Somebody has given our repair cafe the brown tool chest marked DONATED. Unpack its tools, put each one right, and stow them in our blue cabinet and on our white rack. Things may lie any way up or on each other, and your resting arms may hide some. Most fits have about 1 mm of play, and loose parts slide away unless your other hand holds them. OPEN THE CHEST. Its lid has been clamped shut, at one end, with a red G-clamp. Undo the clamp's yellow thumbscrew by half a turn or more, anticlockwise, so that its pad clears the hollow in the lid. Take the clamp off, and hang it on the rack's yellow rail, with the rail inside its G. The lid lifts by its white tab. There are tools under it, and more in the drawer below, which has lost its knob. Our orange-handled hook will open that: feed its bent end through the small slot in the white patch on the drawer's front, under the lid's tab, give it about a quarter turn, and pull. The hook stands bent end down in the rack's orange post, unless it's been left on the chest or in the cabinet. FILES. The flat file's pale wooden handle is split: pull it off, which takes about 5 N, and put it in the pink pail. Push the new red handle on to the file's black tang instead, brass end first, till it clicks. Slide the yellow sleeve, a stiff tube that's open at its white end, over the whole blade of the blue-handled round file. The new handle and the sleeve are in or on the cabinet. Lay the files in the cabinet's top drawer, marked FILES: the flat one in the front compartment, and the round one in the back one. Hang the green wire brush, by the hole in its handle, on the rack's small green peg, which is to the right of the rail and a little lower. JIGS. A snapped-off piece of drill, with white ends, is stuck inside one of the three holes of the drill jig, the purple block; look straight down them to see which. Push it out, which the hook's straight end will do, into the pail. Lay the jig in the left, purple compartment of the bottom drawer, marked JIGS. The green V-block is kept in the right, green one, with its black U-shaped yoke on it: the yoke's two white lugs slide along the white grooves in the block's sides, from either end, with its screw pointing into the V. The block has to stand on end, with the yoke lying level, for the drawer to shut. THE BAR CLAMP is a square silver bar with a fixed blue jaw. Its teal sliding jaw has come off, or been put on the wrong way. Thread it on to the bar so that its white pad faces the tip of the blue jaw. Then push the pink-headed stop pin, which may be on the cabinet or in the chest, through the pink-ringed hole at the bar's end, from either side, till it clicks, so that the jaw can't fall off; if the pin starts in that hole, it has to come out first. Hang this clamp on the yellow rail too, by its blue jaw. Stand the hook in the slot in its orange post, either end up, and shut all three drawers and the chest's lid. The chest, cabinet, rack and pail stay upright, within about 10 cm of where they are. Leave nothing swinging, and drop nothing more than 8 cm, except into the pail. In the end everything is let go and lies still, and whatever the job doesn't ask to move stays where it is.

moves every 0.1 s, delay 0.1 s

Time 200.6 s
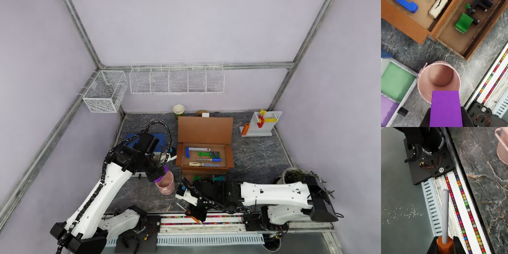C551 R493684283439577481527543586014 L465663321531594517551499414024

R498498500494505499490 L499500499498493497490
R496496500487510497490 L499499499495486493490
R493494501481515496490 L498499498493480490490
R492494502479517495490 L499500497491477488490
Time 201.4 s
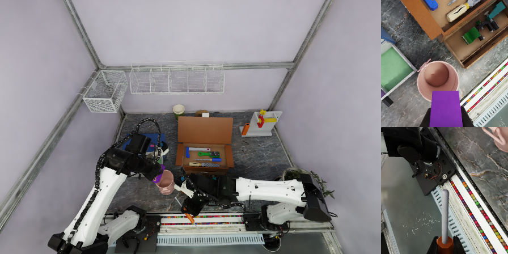C551 R488681285438574475547561564014 L462662322536590523576486436024

R491494501480515494490 L501505496488476485490
R491494501480514494490 L502505496489477484490
R492495502480514494490 L501505496489477484490
R492495502480514494490 L501505497489477484490
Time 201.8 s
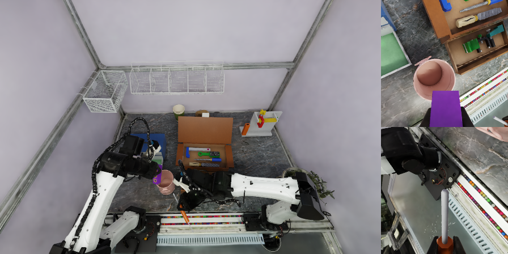C551 R485678286437572471557568547014 L460662322540588525586473457024

R492495502480514493490 L502505497489477483490
R491494501479514493490 L502506498489477483490
R491494502479514493490 L502506498489477483490
R491495502479513493490 L502505498490477482490
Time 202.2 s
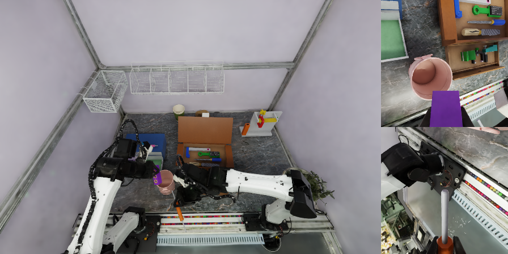C551 R481675288436570467567571521014 L457663321544584531590458486024

R491495502479513492490 L503506498490478482490
R490495501479513492490 L502506499490478482490
R490494501479513492490 L503506499490479482490
R491494501479513491490 L503507500490479481490
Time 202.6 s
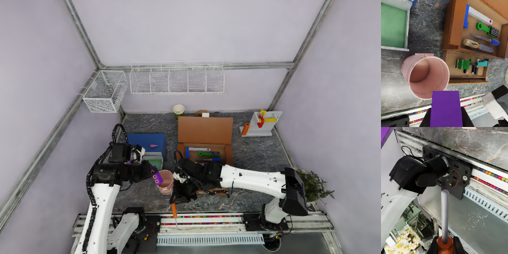C551 R476673290435567463572569498014 L455664321547580537583446511024

R490494502479512491490 L503507500490480481490
R489495502479512490490 L502507500491480481490
R489496502479512490490 L502507500491480481490
R489496502479512489490 L503508500492480480490
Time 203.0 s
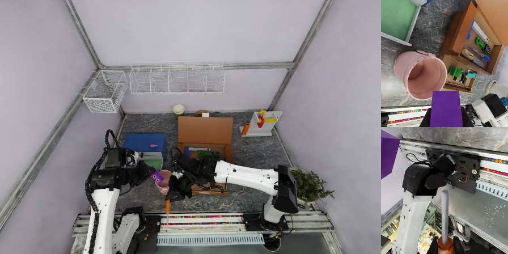C551 R472669292434563459575562476014 L453665321549576543570436533024

R488495502479511489490 L503510500492481480490
R486494503479511489490 L503511501492481480490
R483494504480510490490 L502513501493482481490
R482494505481509490490 L502514501494483481490
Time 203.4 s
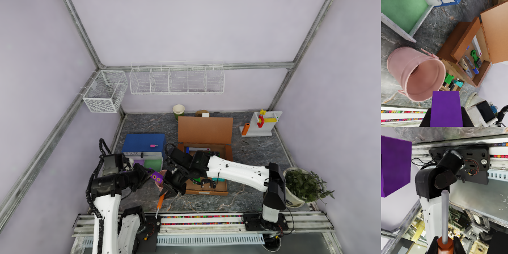C551 R465666294434561456575550456014 L452668321549571550550430551024

R488498502486506492490 L503511501496489485490
R490499502489504493490 L505512501496491486490
R491500501492503494490 L506512501497493487490
R488498502493502496490 L505514500497493488490
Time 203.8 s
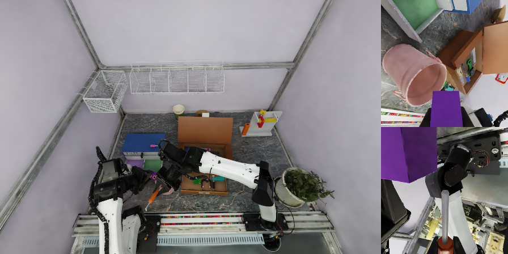C551 R459663297434558453574540446014 L451673321549568555533428561024

R494502501495501496490 L505510500498495490490
R498507502496500496490 L505508500499497492490
R500510504497500497490 L505508500499499493490
R498510505497499498490 L505510500499499493490
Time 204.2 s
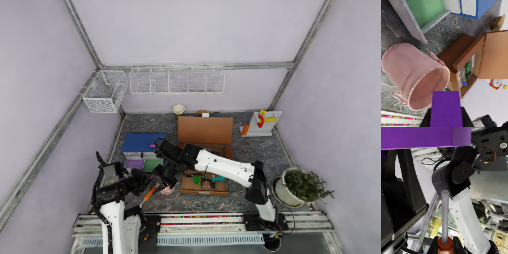C551 R456662298433558453573538443014 L450676321548567557525427564024

R498509504 L506510499499500493490
R499509504 L506507499499501494490
R501510503 L506503499500501495490
R503511503 L506502499500502495490
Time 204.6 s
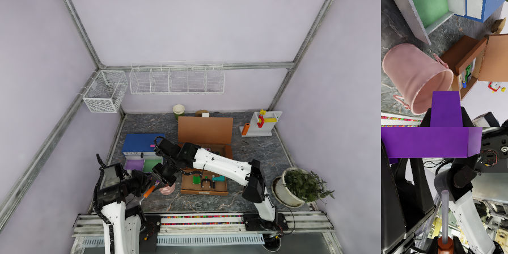C551 R455663301433557452573536442014 L450678321548566557522428566024

R503510501 L506502499500502495490
R502510499500499498490 L507503499499502495490
R502511497 L507503499499502495490
R502511497 L506502499499502496490
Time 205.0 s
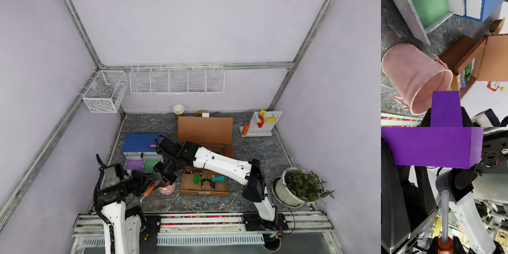C551 R456663302433557453572537441014 L450678321549566557521427565024

R502511498 L504501499500501497490
R502511498 L503500500
R502510498
R501507499
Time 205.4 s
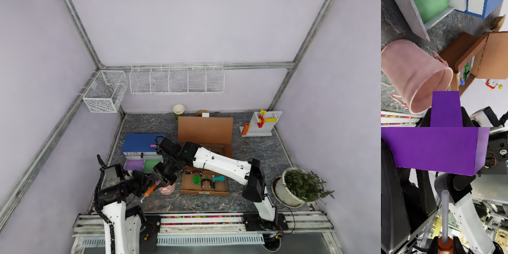C551 R456664302434557452573536441014 L451678320551564557519427566024

R500504500
hold
hold
R500502501
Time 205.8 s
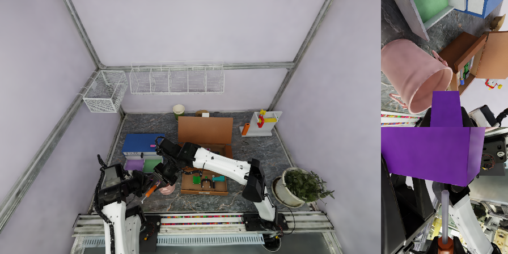C551 R456665302434558452573535442014 L451678321552564557519427565024

R501502502
R501503504
R502503504
R502503504
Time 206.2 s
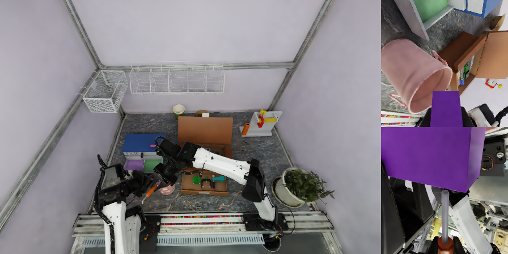C551 R456666302434558452574535442014 L452678321552564557519427565024

R502504505
R502502504
R501501502
hold
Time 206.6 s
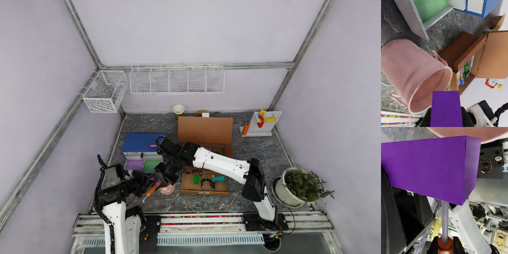C551 R457667303435559452574535442014 L452678321552564557519427565024

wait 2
R500499501
R501500502
R501500503
R501500502
R501501501
R501502501
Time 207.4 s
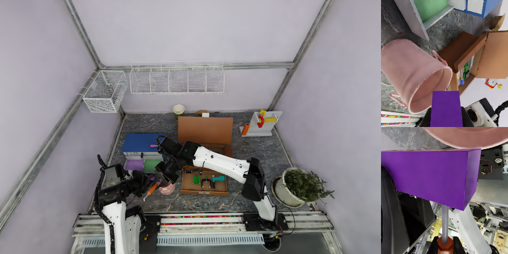C551 R457667304434558452573535442014 L452678321552564557519427565024

R501502501
R500502502
hold
hold
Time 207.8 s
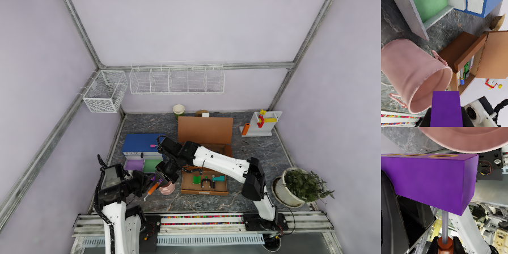C551 R457668304435558452574535442014 L452678321552564557519427565024

hold
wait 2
R502503503501499501490 L501500499500501500490
R503506506502498502490 L502499498500501499490
R504509509502500500490 L503498498
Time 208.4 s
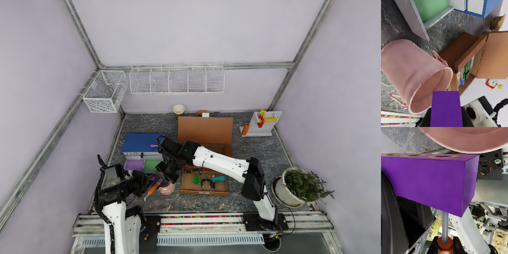C551 R457668304435557451574536443014 L451679321551564557519427565024

R504510511502502498490 L504497498500502498490
R504510511502503497490 L504496498500502497490
R502508509502502498490 L503496498
R501507506 L503496498
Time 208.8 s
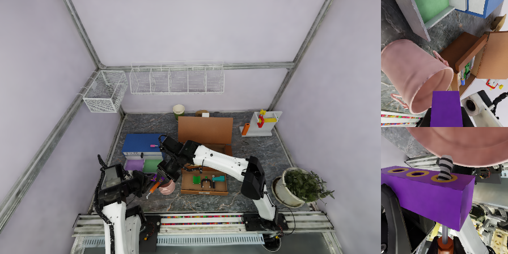C551 R458670307434558451574535443014 L452679320551564557519427566024

R501505504502500500490 L502497499500501499490
R501503503501499501490 L501497500
R500501502500498502490 L500498501
R500498501500498503490 L498499502501500501490
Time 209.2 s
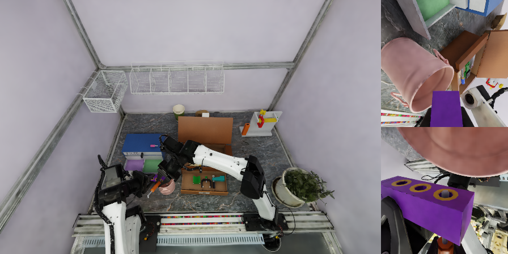C551 R459672308435558451574536443014 L452679320552564556519427566024

R500499500499498502490 L499499502
R500499500 L499499501
L499499502
L498499502
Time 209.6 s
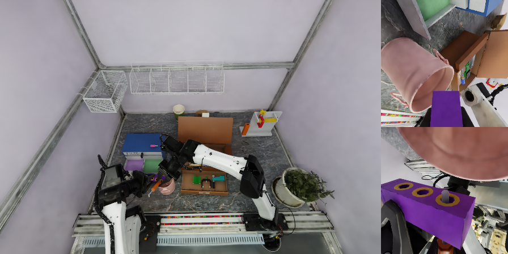C551 R459673309435557451574536444014 L452679320552564556519427566024

R500497499 L498499502
R499497498 L498499502
R499497499 L499499501
R499498499
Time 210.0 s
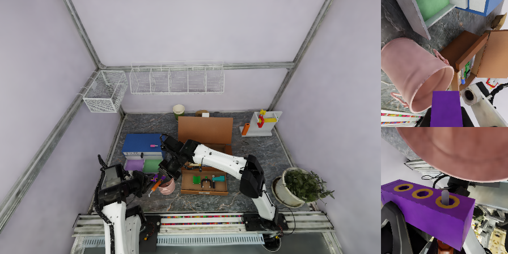C551 R459673309435557450574536444014 L452679320552564556519427566024

R499498499
R500498499
hold
R500498500
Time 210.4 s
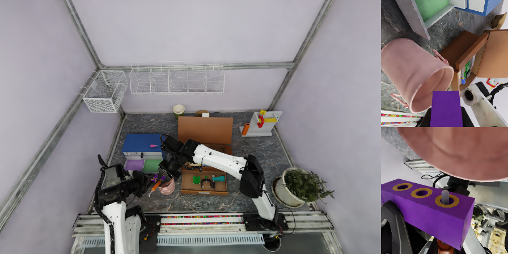C551 R459673309434556450574536444014 L452679320552564556520427565024

hold
R500498500
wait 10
R500497498500501499490
R500495495
R500492492
R499490489
R499485485
R498481483
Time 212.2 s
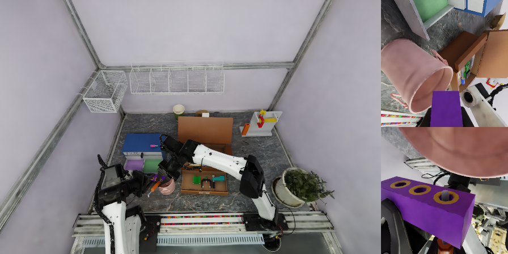C551 R458672308434556450574536443014 L452678320552564557520427565024

R500483486
R501482485
R501481485
R501480483
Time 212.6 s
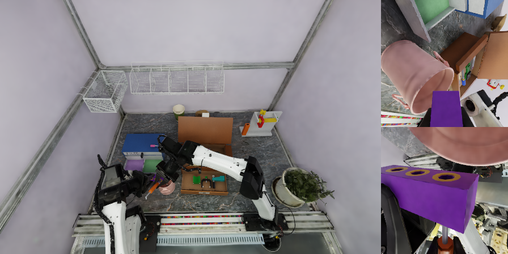C551 R457670306435557450574535443014 L451679320551565557520427565024

R501480484
R501481485 L502499500
R501482487 L502499500
R501482488502500501490
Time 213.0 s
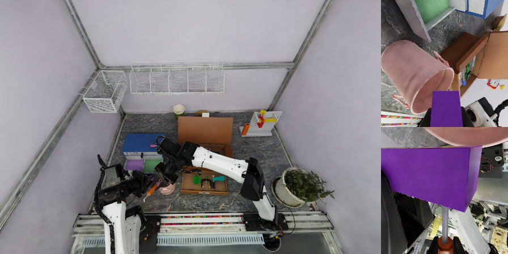C551 R457668303435557450575535443014 L451679320551565556520427565024

R502481490
R503483494
R504487496
R505489497
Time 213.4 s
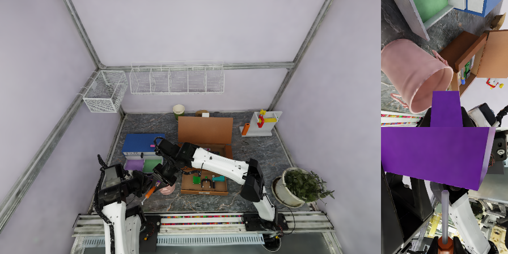C551 R456666300435557449575535444014 L452678320552564557520427565024

R504489497
R504489497
R504490497
R503493498
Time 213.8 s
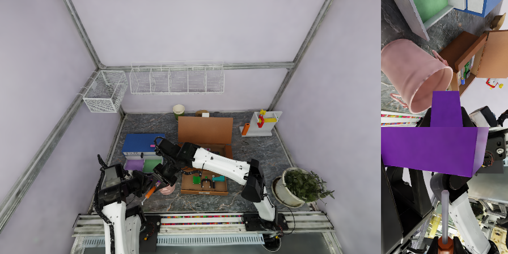C551 R456664300435557450575536444014 L452678320552564557520427565024

R501498500
R500504501
R500506500
R499505500
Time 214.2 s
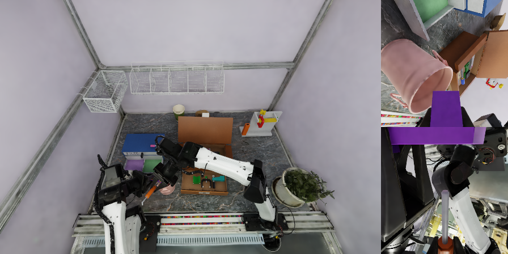C551 R457661300434557451574537444014 L452678320552564557520427565024

R499505500
R499505500
R499505500
R499505500
R499504500
R499504500
R499504500
R499504500
R499504500
R499504500
R499504500
R499503500
R500503500
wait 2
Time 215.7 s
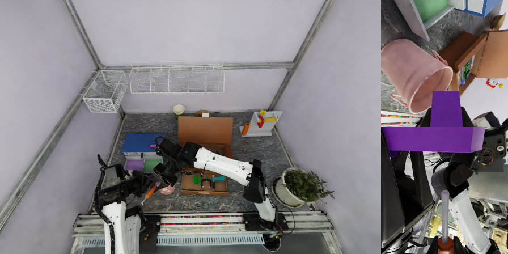C551 R457662300434557451574536444014 L452678320552564557520427565024

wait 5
R500498500
R509495508508501504490 L494500503496497501490
R518491515516502507490 L487499505492494501490
R530485522522504509490 L481497509489492502490
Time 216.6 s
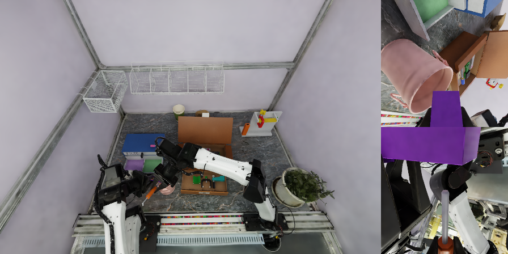C551 R458666300436559451575536444014 L451679321551565556519427566024

R536470527526505513490 L477494511488491503490
R530464528524505514490 L481494508490493503490
R530468529525505512490 L480495507489493502490
R531477529525506509490 L479496507487493502490
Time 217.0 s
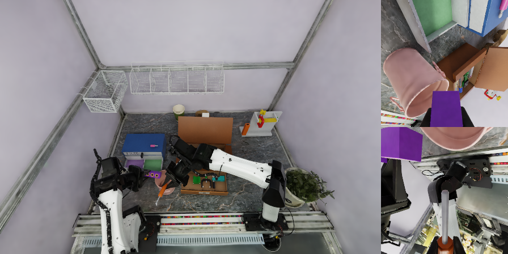C551 R468663303431563463572548449014 L446677324547570553516434573024

R530486526522506506490 L481497506488494502490
R533484528523507506490 L479498507487494502490
R534480531526507507490 L478499506485494502490
R528481527522506506490 L481498505487495502490
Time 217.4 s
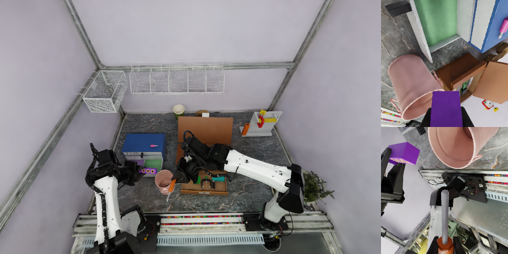C551 R479661310427565479567562458014 L439677329544577547510444582024

R529480529524506505490 L479500506487495502490
R531481531525507505490 L478503505485495502490
R527486526521506503490 L481503503486496501490
R530484528522508503490 L479504505485497502490
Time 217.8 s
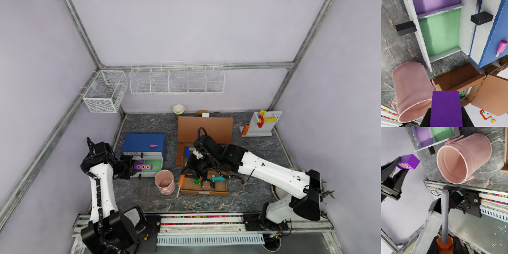C551 R489659316424565494563570467014 L433676334541582540507454588024

R531482531525508503490 L477506506484497502490
R527486526521507502490 L481505504486497501490
R530483530522509501490 L479510505485497501490
R531481532524509501490 L477512504484497501490
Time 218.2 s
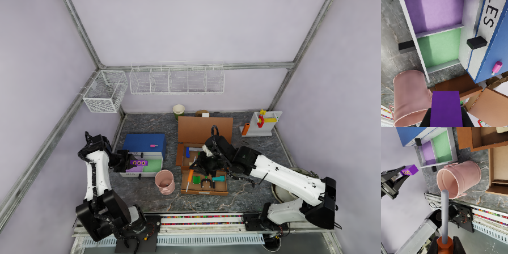C551 R497658321425565508562575475014 L427678339539586533506462592024

R526485526520508501490 L481510503486498501490
R529484528521509500490 L479516505486498501490
R531483530523510500490 L479520505484499500490
R526485526520509500490 L482517503486499500490
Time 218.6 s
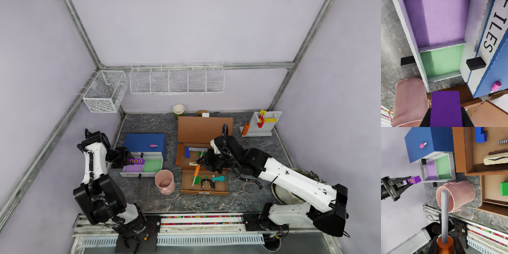C551 R505657328426563524561577485014 L420682343538589524504473596024

R530484529521510499490 L482521502487499500490
R532481532524511498490 L484522500488499500490
R526484527520510498490 L487516500490500500490
R530482530521512497490 L487519501490500500490
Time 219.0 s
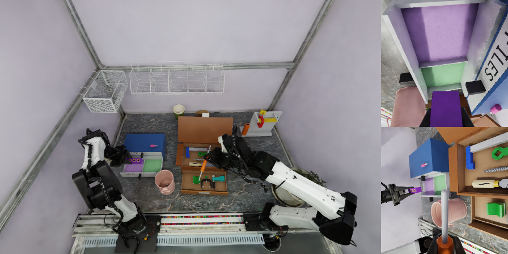C551 R514657335431561539563577492014 L415689347539591515502482598024

R532481533523513496490 L489519499491500500490
R527484527519510497490 L491515497492500501490
R532482530521512496490 L492516496492500500490
R533480532523513495490 L492516496492500500490
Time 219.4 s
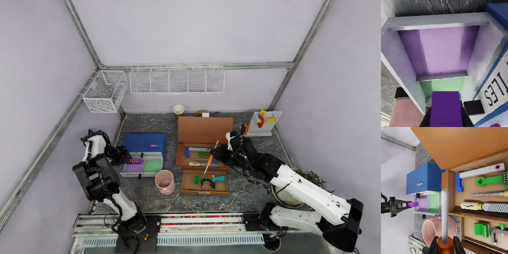C551 R522656342438557554567574498014 L412695349539591512502486599024

R528481527519512496490 L494513495493500500490
R531480529520514495490 L494513494493500500490
R534478532522515494490 L494512494493500500490
R530481527519513495490 L496511492492500499490
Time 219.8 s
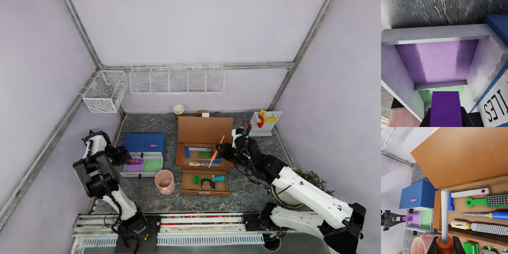C551 R529656349447552567572570503014 L411698351539592510502488599024

R534479529519515494490 L496512492492500499490
R535477531521516493490 L496511492492500499490
R530478525518513495490 L496508492493500500490
R534478527518515493490 L497508492493500499490
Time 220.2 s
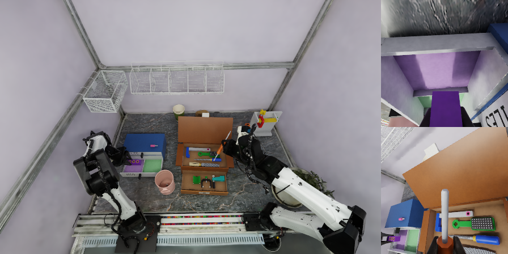C551 R537656357459547578578563503014 L410701351539592508502490599024

R536475529520517492490 L497508492493501499490
R531476525517515494490 L497507491493501499490
R534478527517517492490 L498505490493500499490
R536478530517519490490 L499502490494500499490
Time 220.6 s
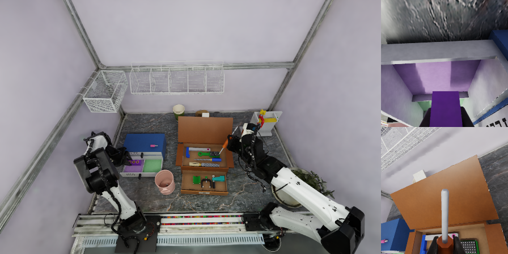C551 R545654364472539588583556501014 L409703351539592507502491600024

R532482525515516492490 L499501490494500499490
R535483526514518491490 L500501490494501499490
R538482528515519490490 L500501490494501499490
R532481523513517493490 L500501490494501499490
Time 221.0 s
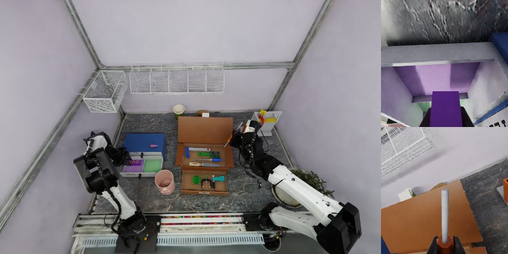C551 R553653372487533594588547495014 L409704351539592507502492600024

R534484524512518491490 L501501490495501499490
R536482526513520490490 L502500493496501499490
R531483521512517492490 L502500496
R535484523511519492490 L502500498
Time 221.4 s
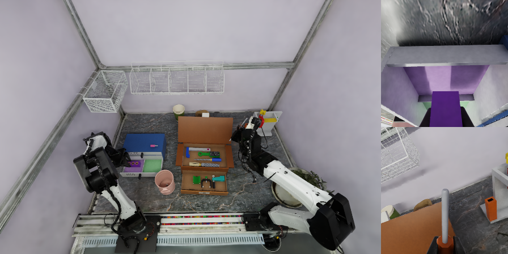C551 R561654380504527596591538486014 L409704349540592503502496600024

R537482524511520491490
R532483521510517493490
R533483523509519492490
R534477526510520492490
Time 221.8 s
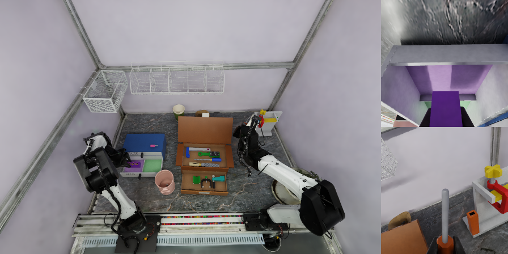C551 R569657387521523595592528473014 L409704349540592502502497600024

R529475523510517494490
R532478525509518493490
R532479526509519493490
R529479524508517494490
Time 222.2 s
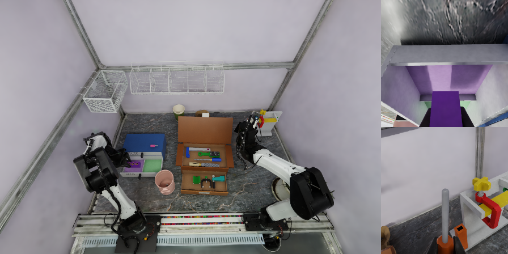C551 R576658395535518592590520461014 L409704349540592502502497600024

R530482526507518494490
R531482527507519493490
R527480525507517494490
R525484523506516495490
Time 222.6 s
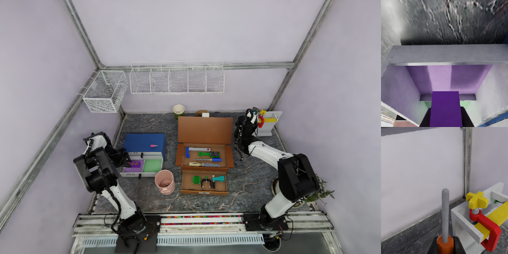C551 R583660405549514586585512449014 L409704349540592502502497600024

R522484518506514496490
R520483517507513497490
R517489511507510499490
R514493506506508500490
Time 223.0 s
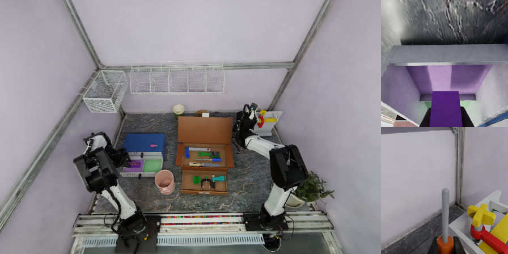C551 R587660411557511581581508442014 L409704349540592502502497600024

R511494503506506501490
R509493503507505501490
R509493502506505501490
R509495501505505501490
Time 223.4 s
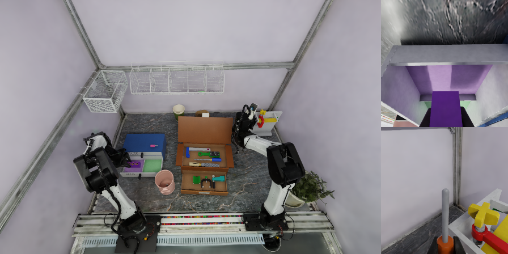C551 R588663413559510580580508440014 L409704349540592502502497600024

R509497500504505501490
R509499499504505501490
R509498499504505501490
R509496499503504501490
